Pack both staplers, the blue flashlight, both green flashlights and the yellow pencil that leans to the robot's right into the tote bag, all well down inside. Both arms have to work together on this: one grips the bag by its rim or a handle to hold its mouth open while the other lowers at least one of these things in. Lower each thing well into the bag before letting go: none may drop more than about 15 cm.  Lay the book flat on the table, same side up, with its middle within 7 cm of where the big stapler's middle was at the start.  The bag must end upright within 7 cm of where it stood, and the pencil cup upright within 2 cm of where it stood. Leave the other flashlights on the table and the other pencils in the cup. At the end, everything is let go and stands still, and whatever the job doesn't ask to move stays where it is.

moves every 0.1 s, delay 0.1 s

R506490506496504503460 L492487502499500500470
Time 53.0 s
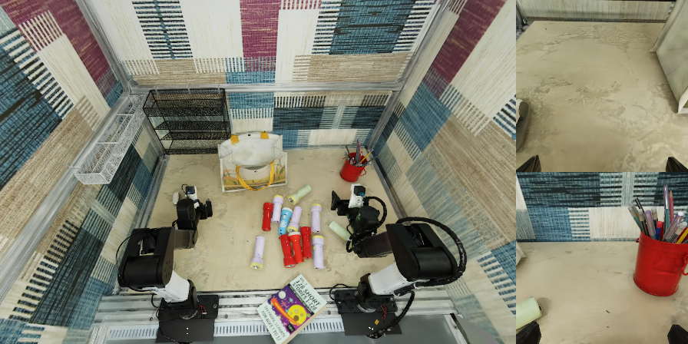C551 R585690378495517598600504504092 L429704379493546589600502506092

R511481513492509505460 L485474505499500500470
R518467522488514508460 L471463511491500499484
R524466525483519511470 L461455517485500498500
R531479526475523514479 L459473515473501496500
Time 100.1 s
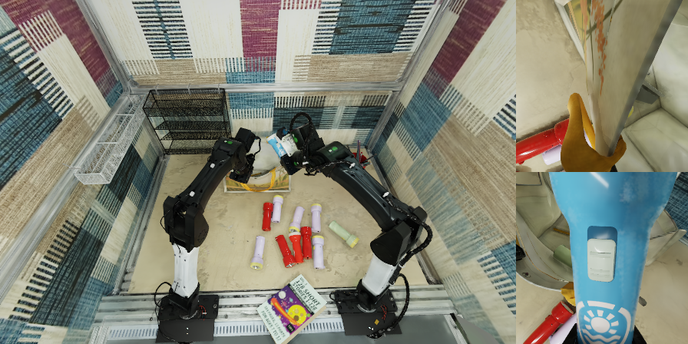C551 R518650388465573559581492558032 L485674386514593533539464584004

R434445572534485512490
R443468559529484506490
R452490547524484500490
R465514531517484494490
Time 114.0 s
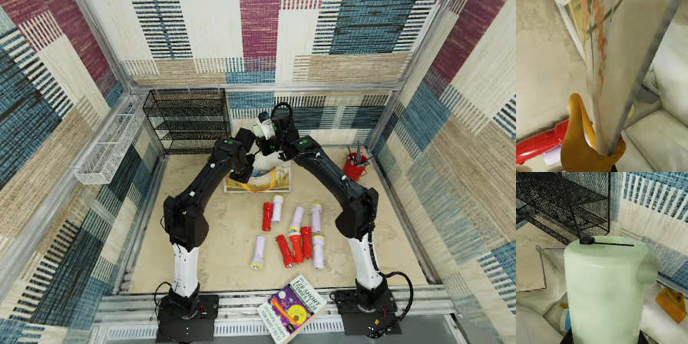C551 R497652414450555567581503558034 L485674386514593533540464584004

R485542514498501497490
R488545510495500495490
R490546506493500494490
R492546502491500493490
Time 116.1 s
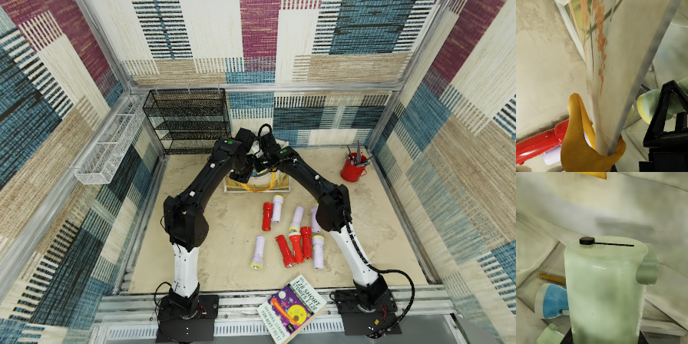C551 R493687416460575552581502559034 L485674386514593533540464584004

R502497499
R502497499
R502497499
R502497499
R502497500
R501498500
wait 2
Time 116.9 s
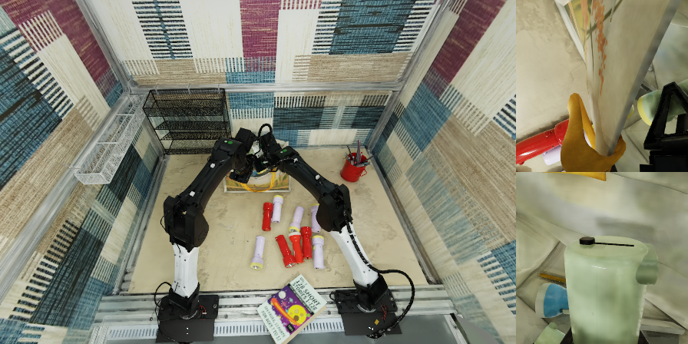C551 R493687416460575552581502559034 L485674386514593533540464584004

hold
R500500500499500500540 L500500500500500500540
R500500500499500500540 L500500500500500500540
R500499500500500500540 L500500499500500500538
R500501500500500500509 L499500498500500500513
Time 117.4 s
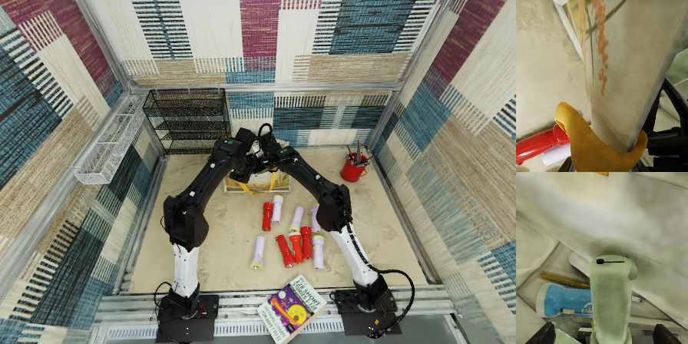C551 R493686416460575553581502559073 L485674386515593534540463584045

R500503499 L499501498500500500507
R500503500 L499501498
R500503499 L499502498
R500503500 L499503498
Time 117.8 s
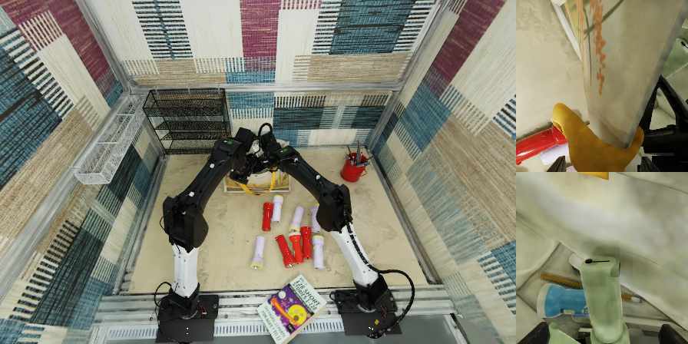C551 R493686416460575553581502559079 L485673387515593535539462584055

R502487499502500502500 L499503498
R503470498505500504500 L499502499
R504447497509501506500
R503428498513501509500
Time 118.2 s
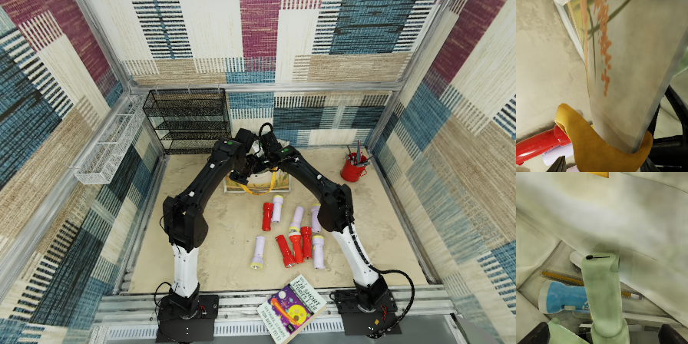C551 R494683415459574553581502559079 L485674386515593534540463584055

R510424492512501509500
R518430485509501507500
R532451469502502501500
R542467457495502497500
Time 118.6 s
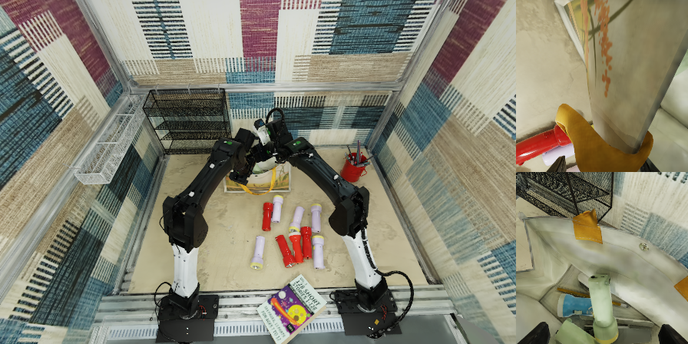C551 R498658411454563562581501558079 L485674386515593534539463584055

R548484445489502494500
R548493439486502493500
R539511431483501492500 L499487494502500500500
R529524425481500491500 L496474489503499499500
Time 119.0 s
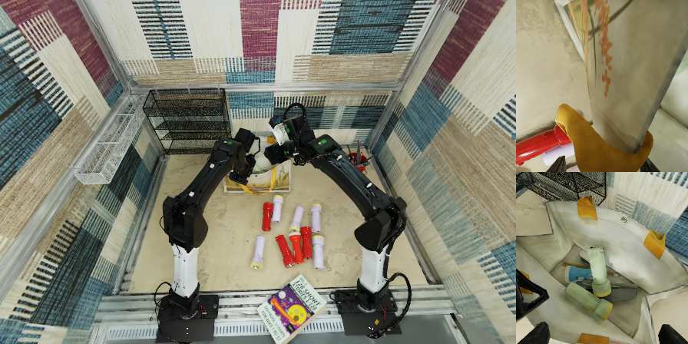C551 R512646394457568560582502557079 L485674386515593534539463584055

R520535422479499492500 L494461482505499499500
R511539419479497492500 L492453477506499499500
R508539419481496492500 L486461467506509503500
R508537419482496492500 L479474457505518508500
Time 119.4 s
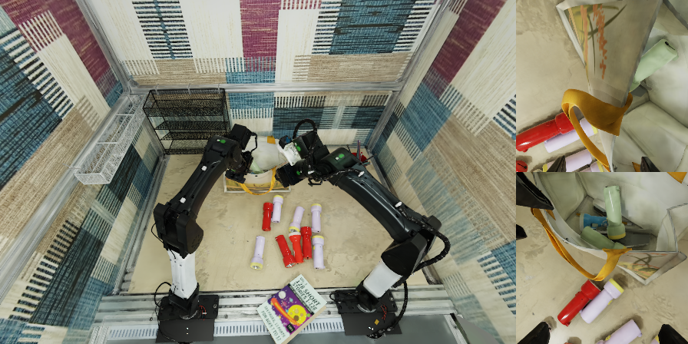C551 R519652368461580546581506558079 L483663382517590540538457582055

R508535420488492489500 L471499441503535517500
R508533421493488487500 L467517431502549524500
R508532422501480482500 L477528427502560524500
R508531424508474479500 L489529429503567520500
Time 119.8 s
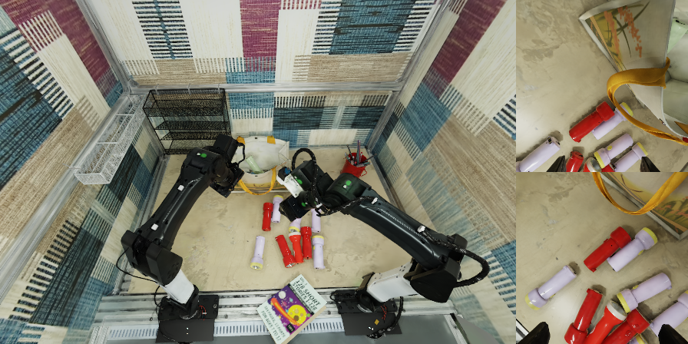C551 R521661341463587533574506567079 L472660362516591538566461564055

R507529429516466475500 L513529431502571511500
R506527434523461472500 L529530431500572504500
R506524442529457471500 L549531432496572496500
R506523448533456470500 L558531433493570491500
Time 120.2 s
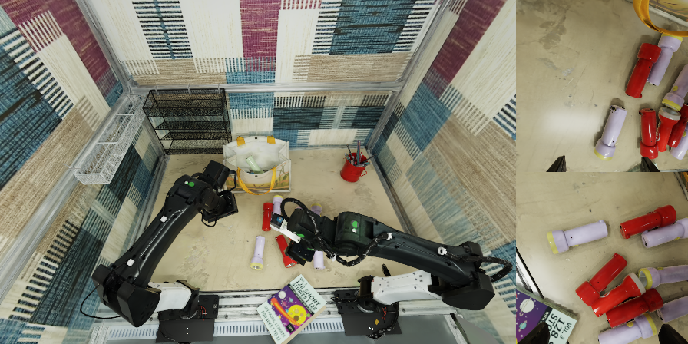C551 R521668313467589532541483590079 L472668339526593524595471510055

R508524449535456471500 L562530435491568487500
R509524447535457473500 L564528435489566484500
R513528444532463476500 L564529434488561484500
R515531443529470479500 L563531434488558484500
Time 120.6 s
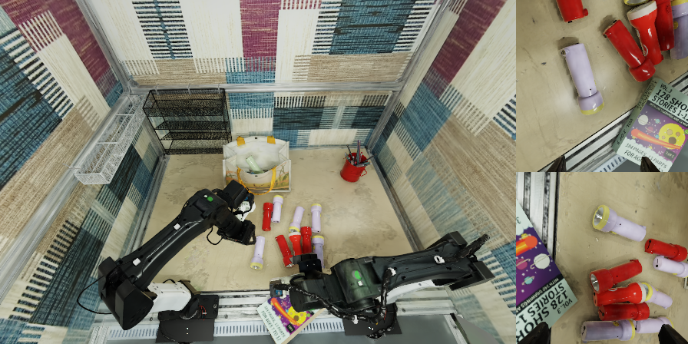C551 R522675290467585541485452587079 L490677318541591492579460454055

R519536445523482484500 L559535433489547486500
R522538448517491490500 L555536436491537487500
R522532462512500495500 L544533447493523490500
R520526474509504498500 L537528460495512492500
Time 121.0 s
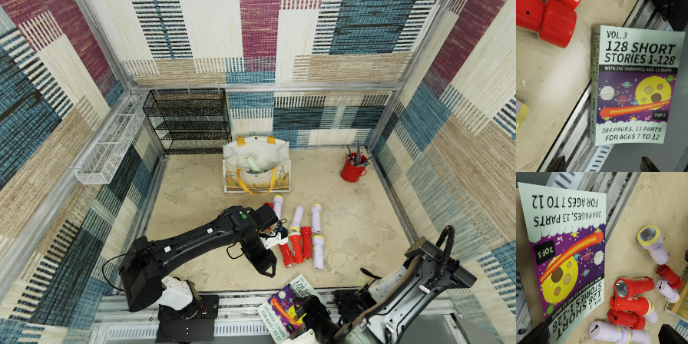C551 R526686268466582547455443568079 L506688297538585463546448428055

R513515491507506499500 L525517478496505494500
R508508502506505499500 L517509489496501496500
R506504508507504498500 L511505495496500498500
R506503509507502497500 L507506495496500500500
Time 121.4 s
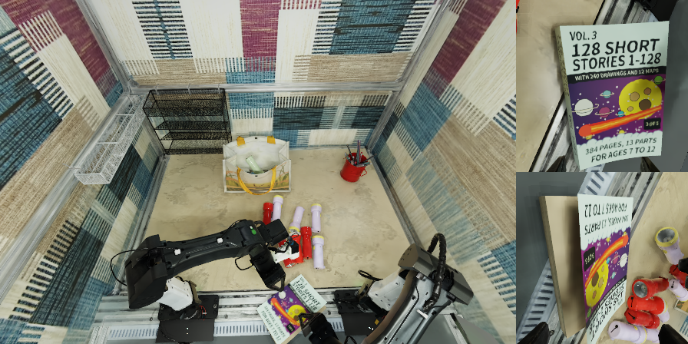C551 R529690261467581548458442570079 L512693291540583461537446425055

R506503509508502497500 L504507493495501501500
R506503509508501496500 L503507493495501501500
R505503508507500496500 L502506493496501501500
R503502505505500498500 L501504494497501501500
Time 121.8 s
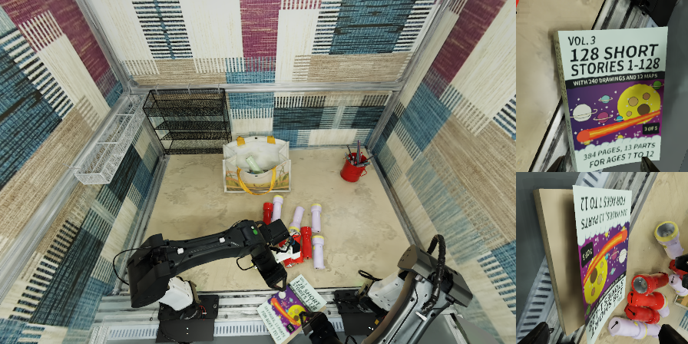C551 R529691262469580551459440569079 L513694290541582459538445426055

R502500503503499499500 L500501496
hold
hold
hold
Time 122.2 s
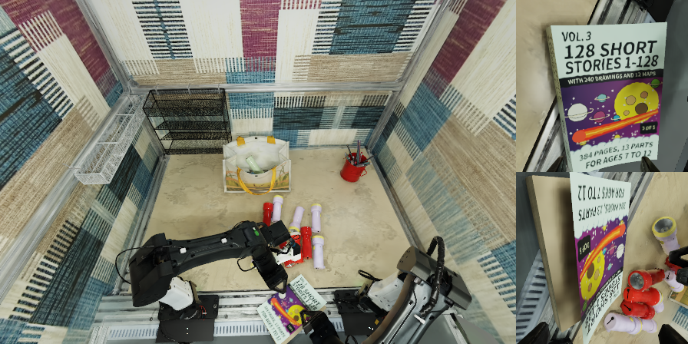C551 R530691264470579553458439567079 L513694289540581457537443427055

hold
R499513500 L500512500
R498525500 L500525499
R497534500 L501534498
R493536498 L504536498
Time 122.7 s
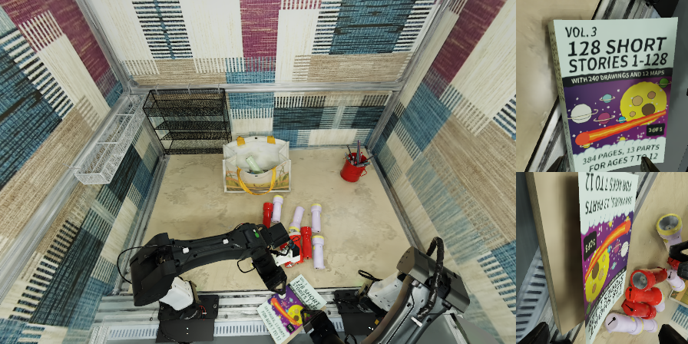C551 R532696265471578555456438565079 L512699288539581457538443427055

R490534498497500503500 L508532499502500497500
R488533497496500503500 L511529500503500496500
R487530498496501504500 L511526500503500496500
R487527498496500504500 L511524501503499496500
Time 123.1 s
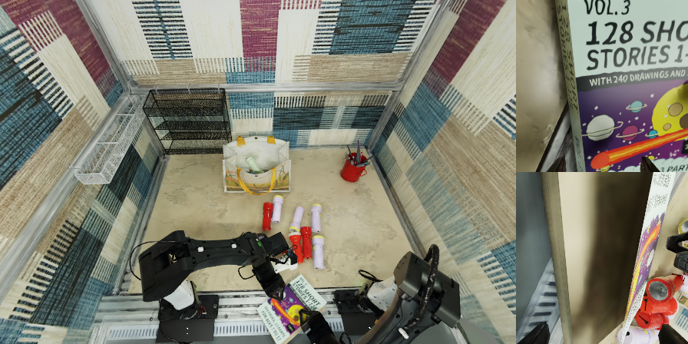C551 R532707266472578556455438564079 L512710286537582455539443428055

R485516504497500504500 L514514496502500496500
R482507510498500504500 L517504490501500496500
R482497513501501505500 L518494487499502494500
R484492513504500506500 L517489486496502492500
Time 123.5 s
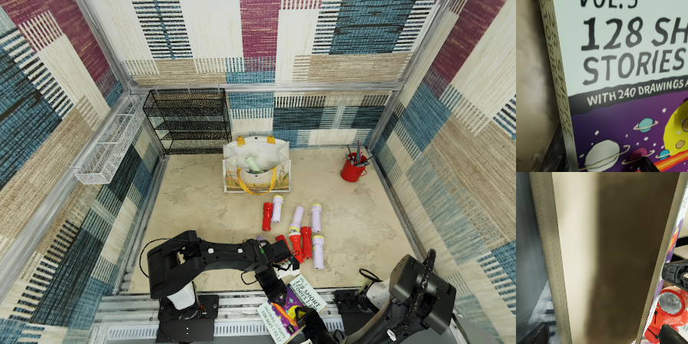C551 R530713269472578556456437565079 L514715283538581455537442427055

R486489511505499507500 L515487487495503491500
R486487514507500508500 L517484484493505490500
R486487514506501509500 L516484484494506489500
R486487514506501509500 L516484485494506489500
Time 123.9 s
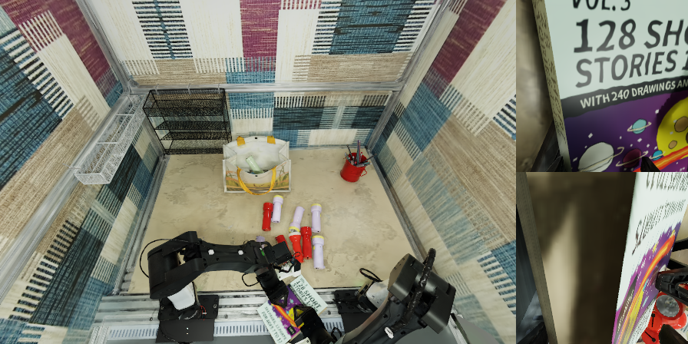C551 R529713270472578556455438564080 L515715282538581455538442428055

R486487514506501509500 L516484485494506489500
R486487514506501509500 L516484485494506489500
R487487514506502509500 L516485485494506490500
R486487514506502509500 L516485485494506490500
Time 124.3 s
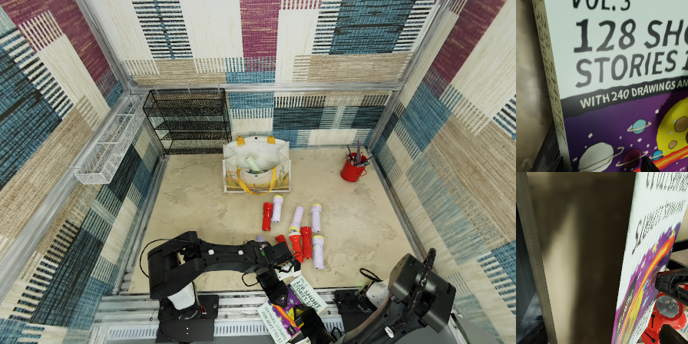C551 R529713270472578556455438564080 L515715282538581455538442428055

R486487514507502509500 L516484485494506489500
R487487514507502508500 L516484485494506489500
R486487514507502509500 L516484484494506490500
R486487514506502509500 L516484484494506490500
R486487514507502509500 L517484485494506489500
R486486514507502509500 L517483484494506489500
R485473514507502510500 L518470484494506488500
R484460514507501510500 L519457484493506487500
R484448514507501510500 L519444484493506487500
R484439514507501510500 L519432485494506486500
R482439517507501510500 L517427489494505485500
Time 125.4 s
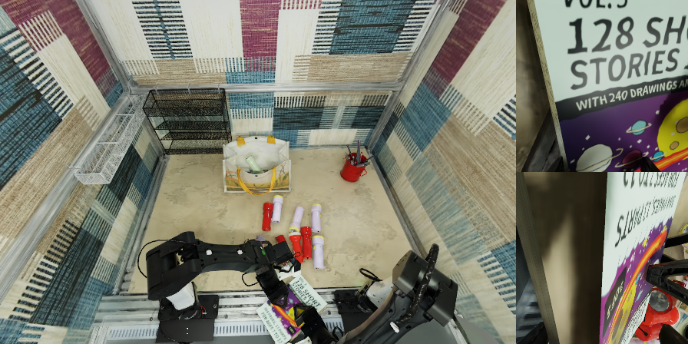C551 R528707269471578556455438564080 L514712282536581454539442428056

R481441522508501509500 L513428492494504486500
R470450534508498511500 L502439504494500486500
R461457545508496512500 L492449516495496485500
R450463554508493514500 L482460525495493485500
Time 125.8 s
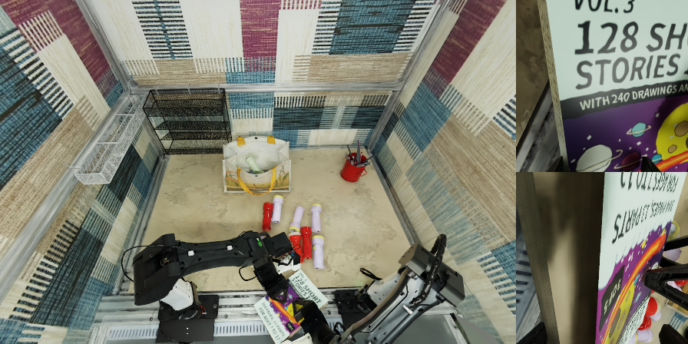C551 R526696273471579554455438564080 L512700285538581456543442430056

R442468555508490516500 L475468527495493485500
R435469553508487517500 L470477525494493487500
R430466550508484519500 L467480523493494488500
R425463546506481521500 L467481521494494488500
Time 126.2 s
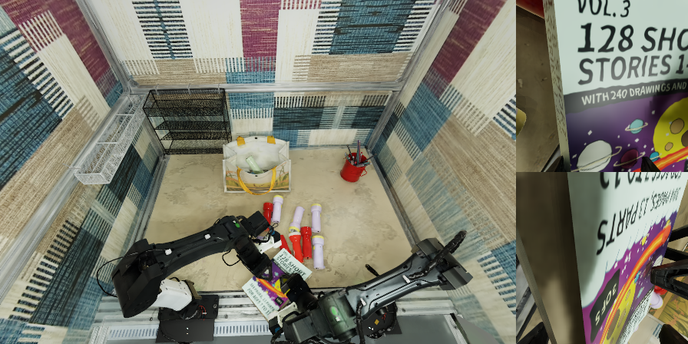C551 R517693290467577554451437560080 L501697300547581465553442438056

R421459543505479523500 L466481520495493488500
R416456540505477524500 L464482517495492488500
R413454537505475525500 L462483516496491488500
R409454533506473525500 L461485513496490488500
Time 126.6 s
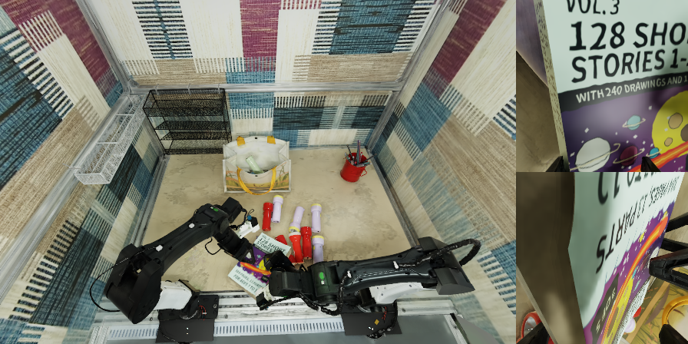C551 R505693306458575551444435551080 L486696312553580472563440450056

R407447530507471528500 L459486511497490489500
R405443526508470529500 L457488507497489491500
R405441525509469530500 L457489505497489491500
R406442522509469530500 L458492502497488492500
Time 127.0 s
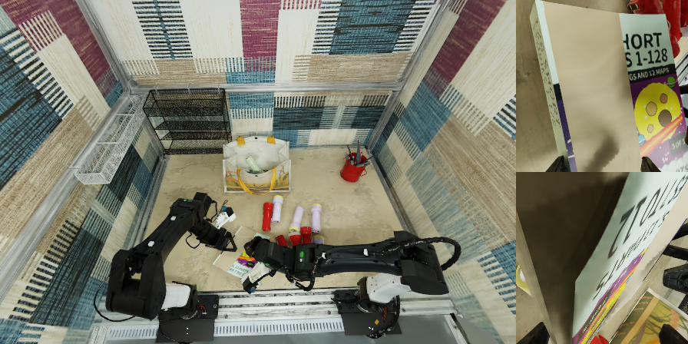C551 R488695317447574542436433538080 L469696322560578483569438462056

R406442519509469530500 L458494500496488493500
R407443514509470531500 L460495497497489495500
R408442510509471531500 L461497494496490496500
R412442506508473531500 L465497490496491497500
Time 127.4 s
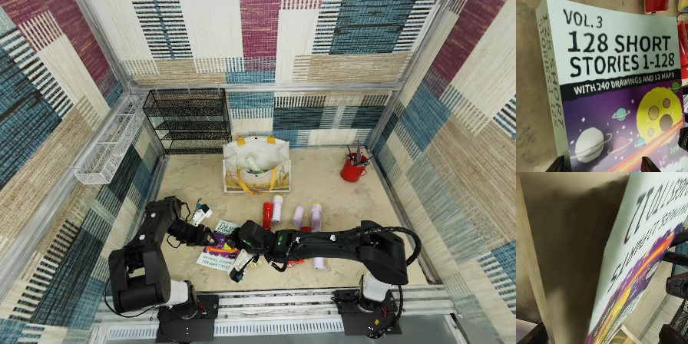C551 R471698325437572530432431524080 L452698327563578496575438476056

R414440502508474532500 L467498489496491496500
R417439497507475532500 L470498486497492496500
R418439494506476533500 L471499485497492496500
R419440491506476532500 L473500483497493495500
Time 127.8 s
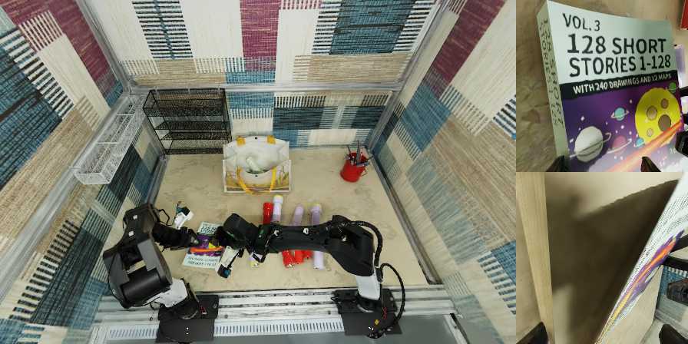C551 R455703327431570518431429512080 L436701327560580505580441488056

R419441489505477533500 L474501482497493495500
R421442487505477533500 L477503483497494494500
R425444484504477533500 L481504483496494493500
R435446483504480532500 L491506485496497491500
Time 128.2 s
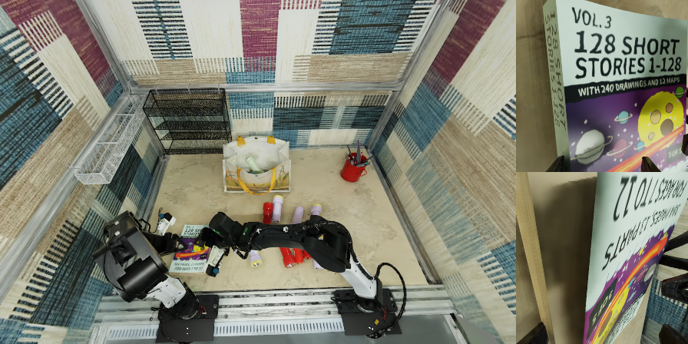C551 R441707327426566509434425504080 L421706325555582513583445497056

R444448482504482531500 L501507486496498490500
R453448482504484530500 L511508488497500489500
R458451483504486529500 L516509489497501489500
R463451483504487528500 L522504488496501488500
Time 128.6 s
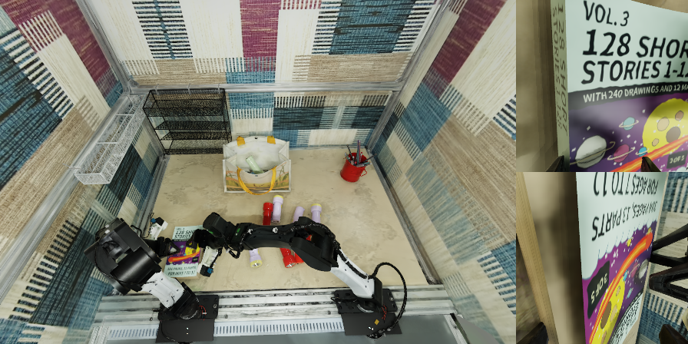C551 R433710327422563504437422500080 L414712324552584515585447500056

R465451483504487526500 L525497488496501487500
R467451483504488525500 L527491488496500486500
R468451483503488525500 L528491488496500486500
R468451483503488525500 L528491488495500486500
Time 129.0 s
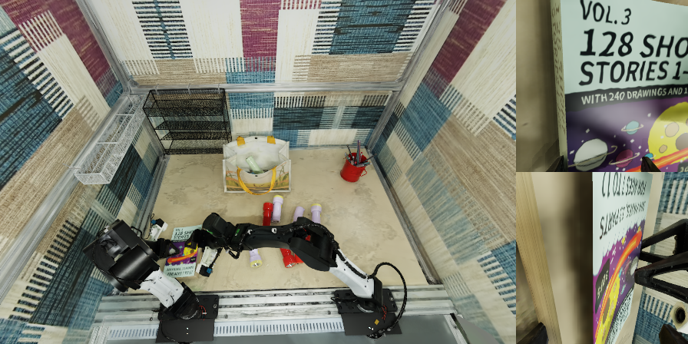C551 R432710327421561504439421499080 L413714324551584515585448500056

R468451483503488525500 L528491487495500486500
R468451483503488524500 L528491487495500486500
R468451483503488524500 L528491487495500486500
R473469486501489519500 L516495490497501492500
R479487488499491513500 L504500494498501498500
R482492490499492511500 L491502496499502502500
R486498492498492508500 L480503497500502505500
R488496492498493507500 L482487496500502503500
R488491493499493508500 L483470495500502504500
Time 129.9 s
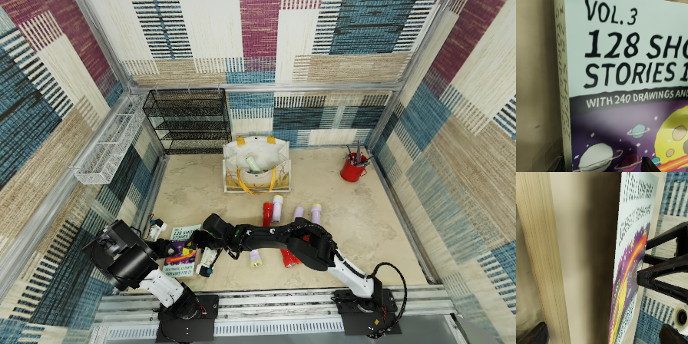C551 R431712327420560503440420499080 L410715324550585516587450499056

R479489496490499509500 L489447494499500506500
R469489499482505510500 L497430490498498508500
R461489501473512511500 L504418488497492515500
R461491502468517510500 L509415486496486520500
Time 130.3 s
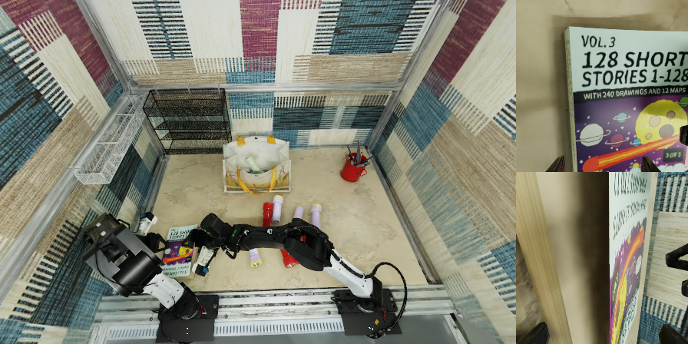C551 R427712328418558502443419508080 L404701327540589521591459498056

R463492499470518510500 L514419484495481523500
R463493498474519510500 L515424485494478526500
R466493495482516510500 L510441485494478522500
R469494495489513510500 L504455485494478518500
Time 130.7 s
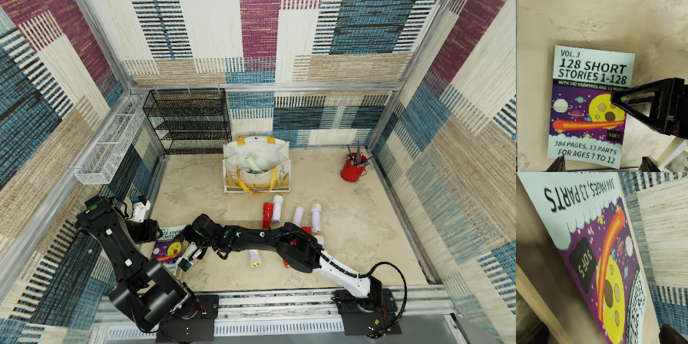C551 R417712330415553505453421539080 L407675327512595528599485508056

R479494496494508508500 L498477484493482511500
R486494498496504507500 L495489486494487507500
R495488500497501506500 L495495488495492505500
R499483500498500506500 L496494490497495504500
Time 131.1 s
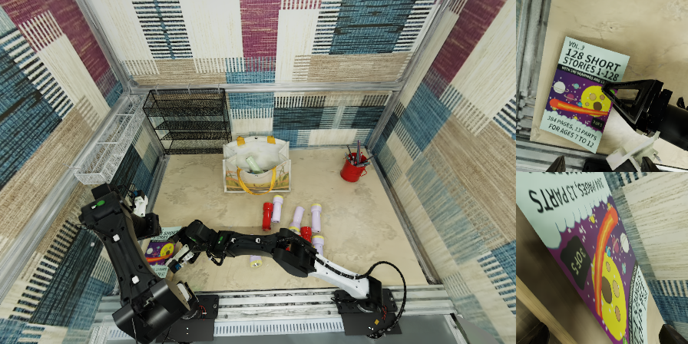C551 R412712329415551511459422547080 L408668325499597524597495522056

R506479499499499505500 L497494492498497504500
R514475499499499505500 L497493493499498504500
R521472500499498505500 L497494495500498503500
R524469502499498506500 L498494497
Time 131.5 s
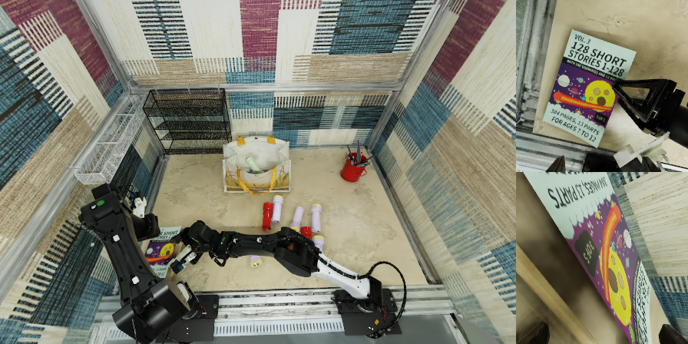C551 R416712328415552511459423549080 L407668323497597522597497525056

R523466504500498508500 L499497498
R521464504500498509500
R510463506501498510500
R500463505501497511500
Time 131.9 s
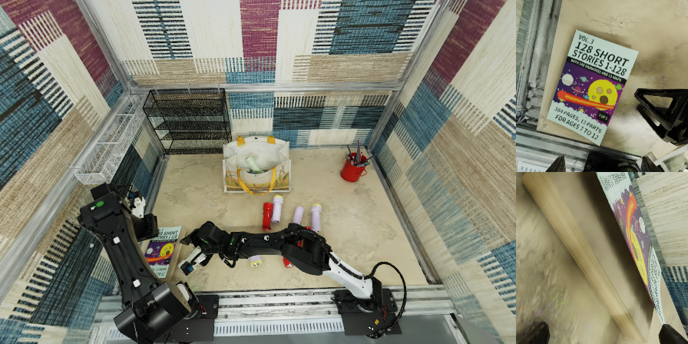C551 R426712326418556511456425550080 L407667323495597522597499525056

R493463504501496512500
R492463502501496512500
R492463502501496512500
R492463502501496512500
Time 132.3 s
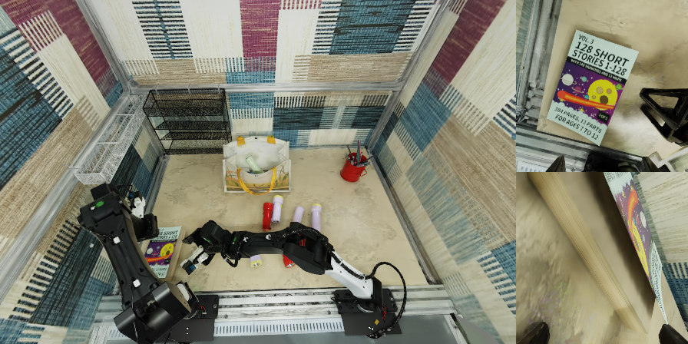C551 R427712327418556511457425550080 L407667323495597522597499525056

R493465502501497511500
R494471502502498508500
R496484500501498505500
R498497499
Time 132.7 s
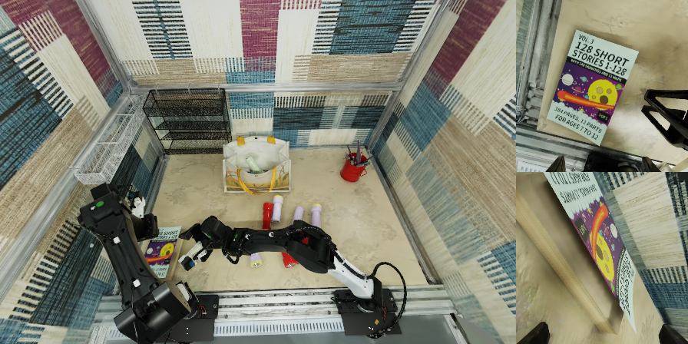C551 R425703328413547510463421549080 L407667323495597522597499525056

R499504499
R500506500
R500506501
R500506501
